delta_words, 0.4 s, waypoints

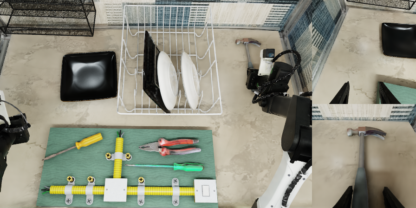R 397 858 534, 2 55 83, 100 -1 -1, 47. L -377 706 273, -14 66 74, 98 -1 20, 44. Camera 881, 2 91 42, 100 -2 0

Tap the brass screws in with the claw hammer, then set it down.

R left 6 down 14 away 7 tipaway 1 ccw 1 close 1 L right 0 tipaway 0 open 1
